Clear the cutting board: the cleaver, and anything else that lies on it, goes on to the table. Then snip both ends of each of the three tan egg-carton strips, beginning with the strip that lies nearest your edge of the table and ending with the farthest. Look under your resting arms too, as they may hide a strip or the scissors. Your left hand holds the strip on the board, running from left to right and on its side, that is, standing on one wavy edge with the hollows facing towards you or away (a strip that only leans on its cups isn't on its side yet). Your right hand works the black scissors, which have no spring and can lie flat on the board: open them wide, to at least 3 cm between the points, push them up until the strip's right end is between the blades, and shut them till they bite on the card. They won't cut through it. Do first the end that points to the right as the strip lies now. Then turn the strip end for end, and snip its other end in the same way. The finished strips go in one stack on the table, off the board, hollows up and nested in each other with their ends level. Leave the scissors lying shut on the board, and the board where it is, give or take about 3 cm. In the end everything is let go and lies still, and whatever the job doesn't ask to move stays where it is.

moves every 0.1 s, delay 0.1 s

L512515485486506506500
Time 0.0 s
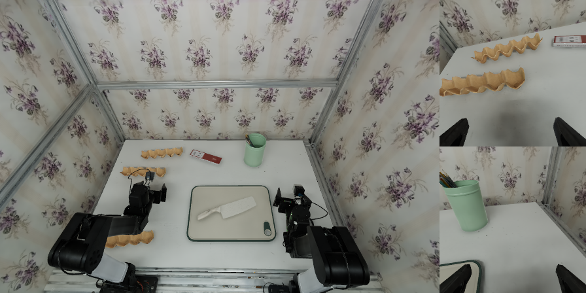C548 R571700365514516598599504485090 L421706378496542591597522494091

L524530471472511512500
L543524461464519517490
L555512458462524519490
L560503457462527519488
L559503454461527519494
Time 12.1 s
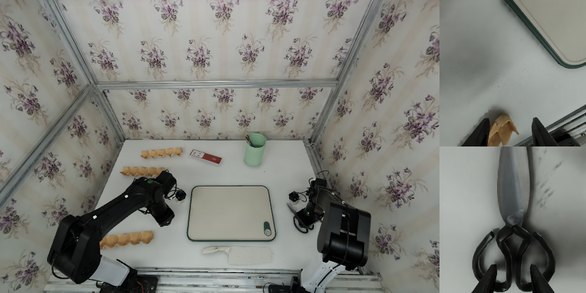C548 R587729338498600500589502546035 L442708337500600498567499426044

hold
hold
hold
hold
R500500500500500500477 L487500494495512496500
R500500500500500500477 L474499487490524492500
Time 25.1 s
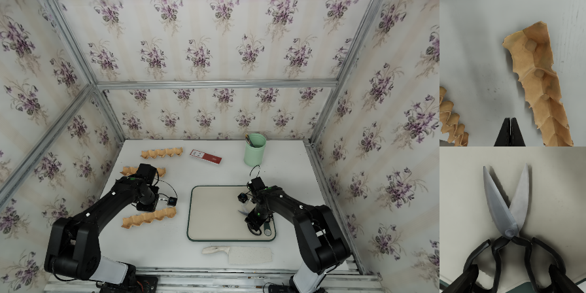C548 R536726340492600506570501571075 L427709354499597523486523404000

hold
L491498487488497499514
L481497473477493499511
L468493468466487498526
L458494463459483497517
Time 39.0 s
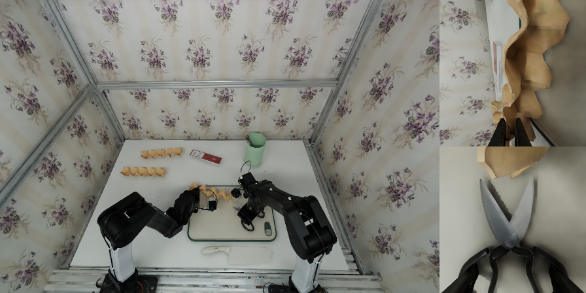C548 R527727347491599506570502571075 L471717375523539589492592461009

R488507512502500502500
R489504510
R490502510502500502500
R491501509
R491503508
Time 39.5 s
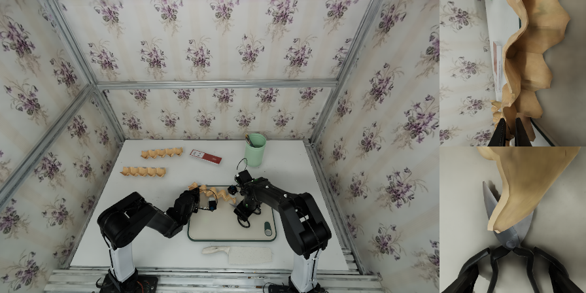C548 R524727350490599507570502571075 L471717375522539589492592461009

R493505507
R495505505
R497507503
R498506503
R498506502
R500500500
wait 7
R500500500500500500486
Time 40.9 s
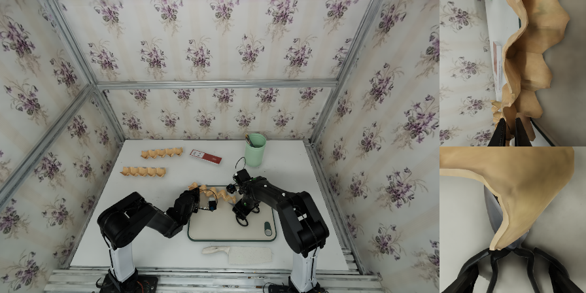C548 R523727352489599508570502571072 L471717375522539589491592461009

R500500500500500500486
R501500499499500499488
R502500497499500499495
R502500496498500499476
R502500496498500499479
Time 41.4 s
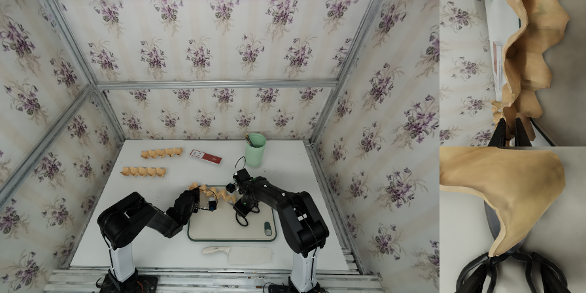C548 R522727353488599510570501571047 L471717375522539589491592461009

R502500497498500499489
R502500498
R502500498
R502500498
R502500498499500499481
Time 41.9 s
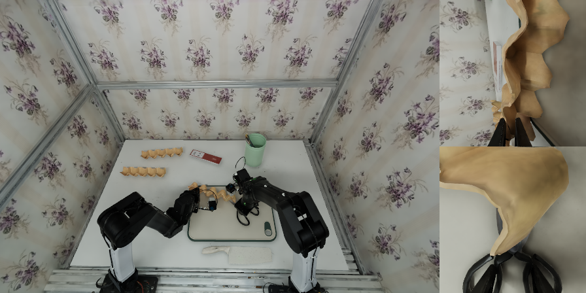C548 R522727352488599509570502571036 L471717375522539589491592461009

R502500499499500499481
R501500499500500499483
R501500500500500499484
R501500500500499499484
hold
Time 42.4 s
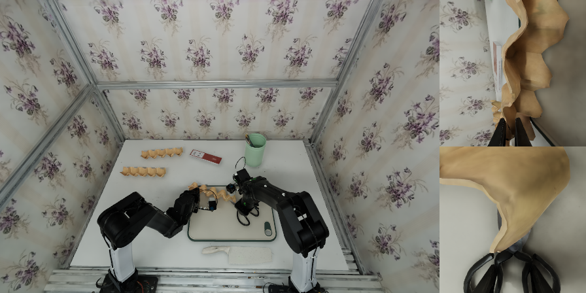C548 R523727352489599508571502570034 L471717375522540589491592461009

hold
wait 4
R500500500500499500514
R500500500500499500505
R500499500500500500520 L502501499500501500492
R499499502501501501513 L504501499499503500492
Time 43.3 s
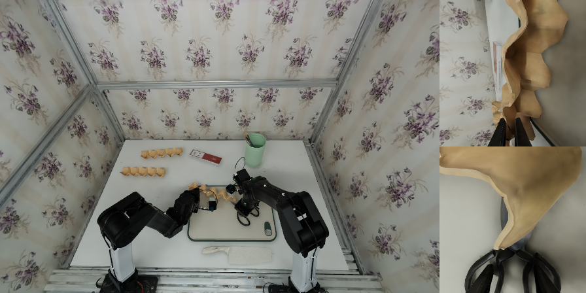C548 R523727351490599507569502572046 L471717375522540589491592461009

R499499503501502501510 L492500501499504501492
R499499504 L480499503498506502492
R503500501501501500500 L463499503494504503492
R506501498 L448496503491499505492
R509501494500501499500 L442493495483488507493
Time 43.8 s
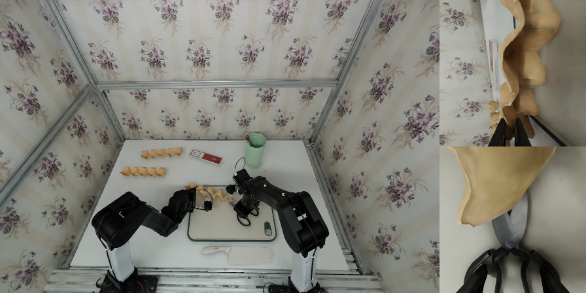C548 R523727351490599507569502572055 L460717375522547585488588454008

R511502490500501498500 L443491486476479508493
R515503485498500497500 L454485478470472507493
R519504481496500495500 L460480475467466506493
R524504477493500493506 L468477474466464501493
R527505473491500491506 L474475472467463496493
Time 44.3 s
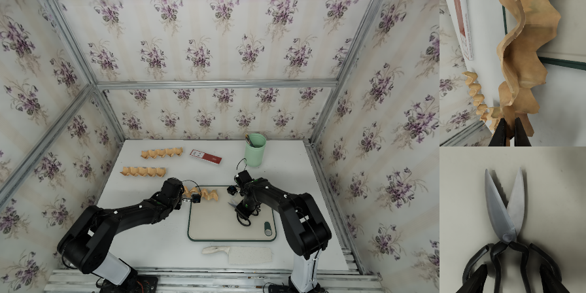C548 R525727350490599508569501572058 L448712371496574567494567426008

R528504471491500491509 L479479471467463491493
R528504470491499491506 L482485472467462489493
R527504471493499493509 L484493473466462486493
R525504473494499495506 L485493474467461484493
R526504472495499496510 L488491478469461481493
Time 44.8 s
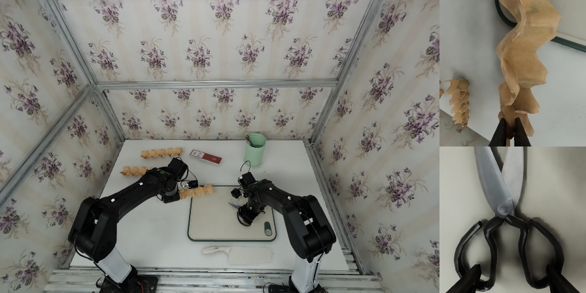C548 R531727345494600504569501572072 L443706365483596524531528409008

R526504472495499496507 L493488481471462478493
R525504473496499497509 L495490485473463475493
R522504475497499498506 L497491487475464473493
R517502480500499501505 L498496491478465470493
R511500485502499504500 L499499495481466468493
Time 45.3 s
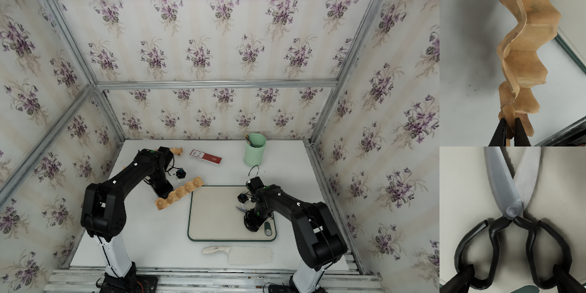C548 R538727339494600504570502572084 L436706360506598484568484428008

R506499490502500503500 L497504500485467467493
R502498494502501503500 L495508505489467468493
R498497498501501501493 L495519505493474475493
R496498501500501500493 L495527508497480483493
R493497505500501500492 L499526508500487490493
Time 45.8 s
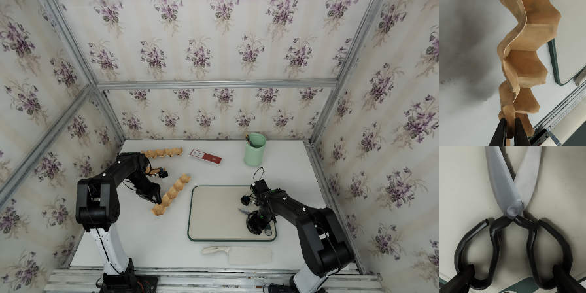C548 R539727337493600505570502571079 L429713357543586473577449462008

R491497509500501500495 L501522507500492495493
R491497509 L502511510502494498493
R494497506502501501500 L501505512503494499493
R497497503 L499503510503495500493
R498497502 L499502509503495500493
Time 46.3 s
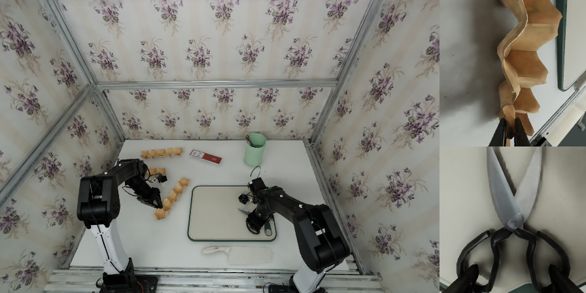C548 R537727339493600504570502572074 L430719357548583472576445465008

R498497502 L499502509502495501493
R498497502 L498501509502495501493
R498497502 L498501508502495501493
R498497502 L498500506501496501493
R499497501 L498500505501497501493
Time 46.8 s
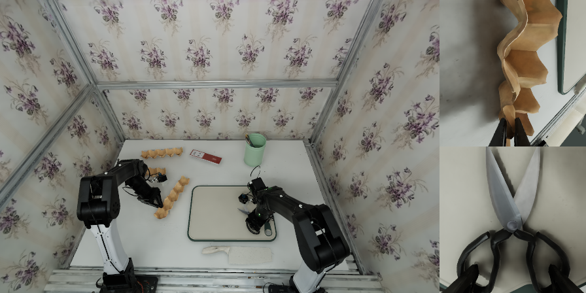C548 R537727339493600505570502571074 L430719358549583474577445467008

R499497501 L498500504
R500497500 L498500503
R500498500 L497500502
L498500502
L498500502
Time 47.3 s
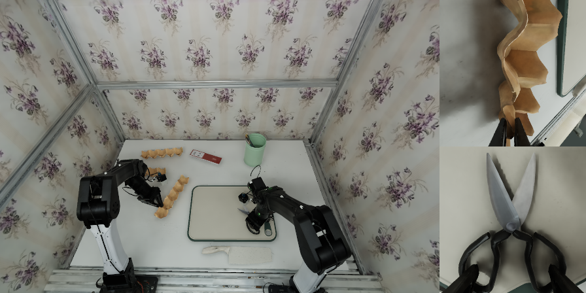C548 R537726340492600506571501571074 L430719359549583475577445468007

L498500501
L498500501
L498500501
L499500502
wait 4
L500499501501501500518
L500498500501501500518
L501497498500501500530
L506494492497501497516
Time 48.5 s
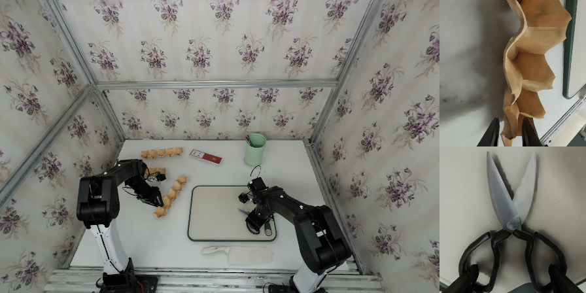C548 R537727340492600506571501571074 L428720360546586477579449466031

L505486488495501496509
L504480485493502495500
L498466491494500497500
L493454497496499499500
L498456507503497511500
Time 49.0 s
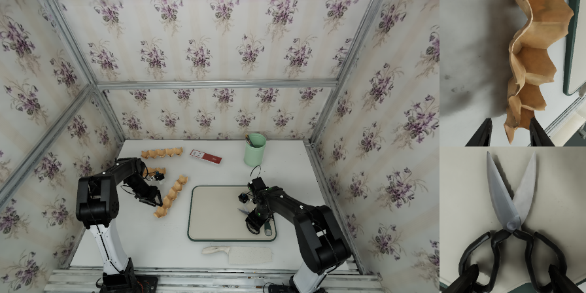C548 R537727340492600506571501571074 L425716361544587477581450468040

L506463511509495522500
L520473512514495533500
L530482516518497539500
L531489513519497543507
L527494509519496544507
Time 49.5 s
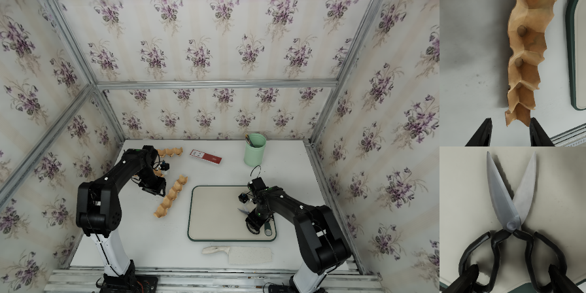C548 R537727340492600506571501571074 L434707368505600496592493460043

L522494505519496545506
L520492504520496546500
L522494508520498546505
L525495509520500545500
L521501509516501537500
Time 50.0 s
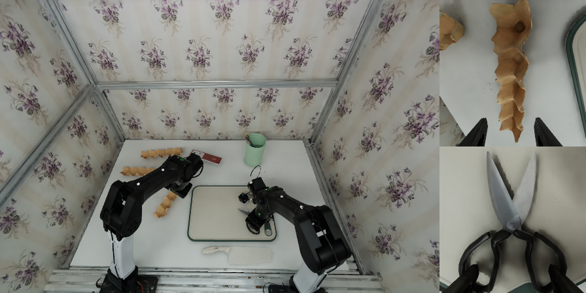C548 R537727340492600506571501571074 L450708371454586523578551464051

L516505509513502529500
L500510505505501518500
L487513502500500511500
L487508498497500506500
L490506495496500504500
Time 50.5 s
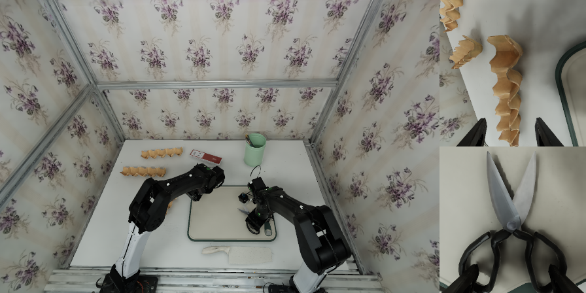C548 R537727340492600506571501571074 L454713375438571533564570470051

L495504494496501504500
L497503492495502504500
L497503491495502504500
L497504491494502504500
L497503492495501504500
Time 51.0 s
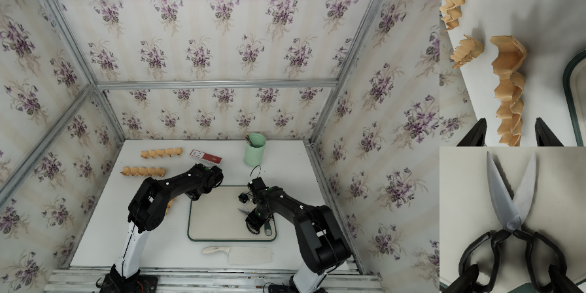C548 R537727340492600506571501571074 L454713375437571533564571470051

L497502493495501503500
L498502494496501502500
L499502496
L500502498
hold
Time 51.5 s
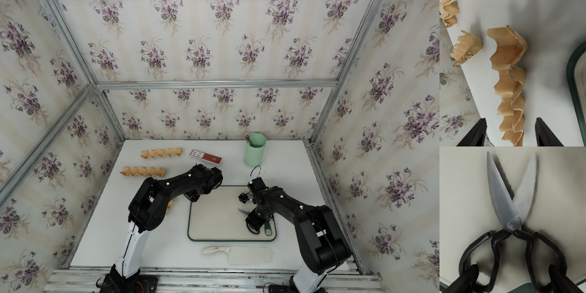C548 R537727340492600506571501571074 L452714374436570531562571467051

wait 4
L499506505501499498500
L497512511503499497500
L492519514503499498500
L486524515503499498500
L483523511501498499488
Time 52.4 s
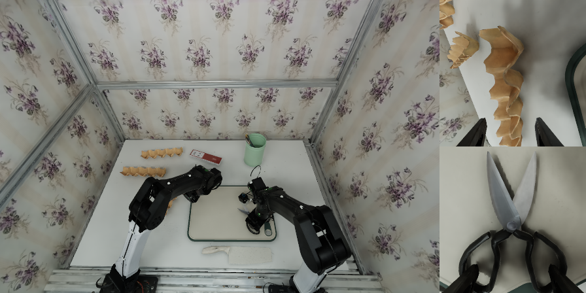C548 R537727340492600506571501571074 L450718375436570530562571466051

L484519507501497500488
L492510506502498499493
L497505505
L500501505
L500500505
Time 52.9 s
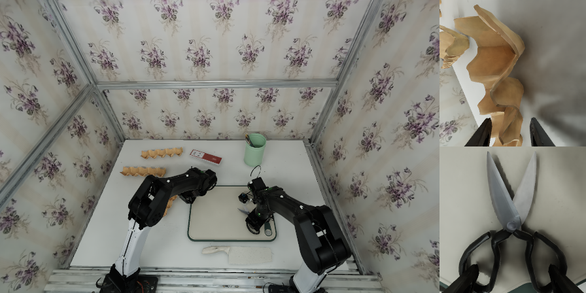C548 R537727340492600506571501571074 L447723376435571528562571467040

L499500505
L499500504
L499500503
hold
hold
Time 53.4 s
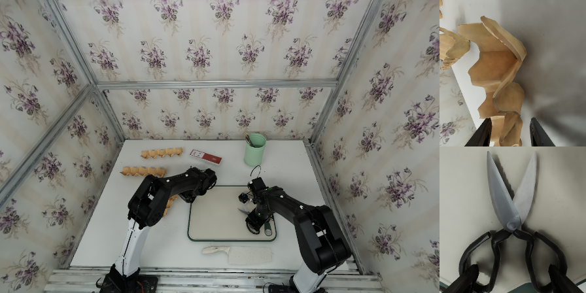C548 R537727340492600506571501571074 L447723377436571529564570468040

hold
hold
L499499500500500501488
L499499500500500501488
L499499500500500501484
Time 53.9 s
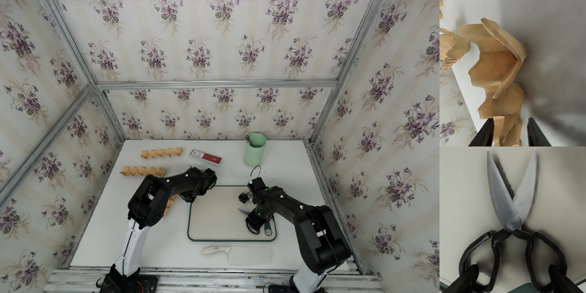C548 R537727340492600506571501571074 L447723377436571529564571469029

L499499500500500501490
L499500500500500501489
L499500500500500500493
L500500499500500500492
L499500499499500500495
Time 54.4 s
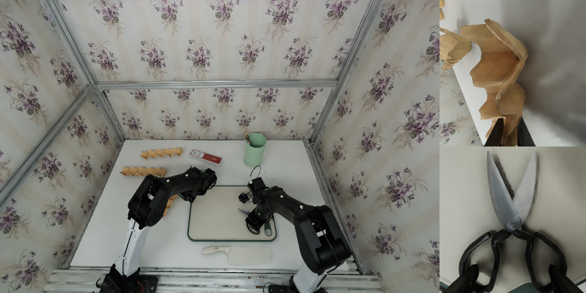C548 R537727340492600506571501571074 L446723377435570529563571469011

L499501499499500500489
L500501499499500500490
L500501499500500500491
L500501499500500500491
L500501499500500500491
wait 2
L498490494497499500491
L496480489495498500491
L500471485492493494491
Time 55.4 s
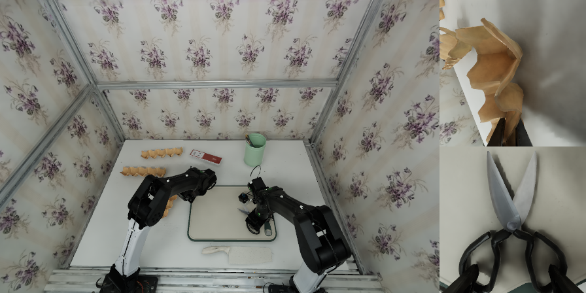C548 R537727340492600506571501571074 L445723376434570528561572467010

L507463485492487487491
L518463490494477476491
L525468492495470468491
L529476495496466463491
L531486496497465461491
